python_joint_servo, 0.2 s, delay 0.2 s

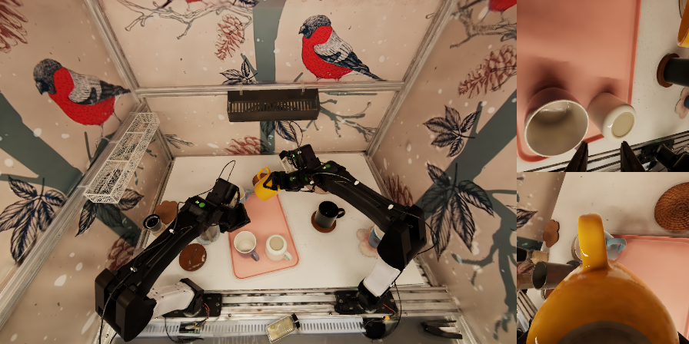R joints 33 99 90 -39 -23 27, 356 6 227, 28 67 -69, 35 -74 -58, 82. L joints -31 69 62 -55 17 -50, 224 114 187, 22 -46 -86, 19 -84 50, 25. Camera -124 59 873, 65 0 -76, -2 -100 -2
right.servo_j([0.581, 1.728, 1.572, -0.678, -0.410, 0.468])
right.gripper.move(0.082)
left.servo_j([-0.543, 1.207, 1.090, -0.958, 0.290, -0.872])
left.gripper.move(0.025)

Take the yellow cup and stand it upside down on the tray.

right.servo_j([0.757, 2.167, 2.193, -1.284, 0.064, 0.378])
right.gripper.move(0.040)
left.servo_j([-0.816, 1.347, 1.089, -1.232, -0.190, -1.150])
left.gripper.move(0.028)
